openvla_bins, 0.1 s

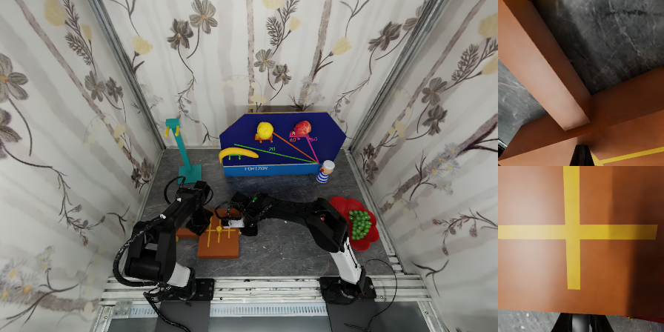R -17 292 900, -22 66 71, -1 -73 68, 16. L -194 273 866, 3 70 71, 49 -63 60, 0. Camera 912, 1 -63 -78

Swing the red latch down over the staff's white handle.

128 129 128 128 128 128 85 128 128 128 128 128 128 1
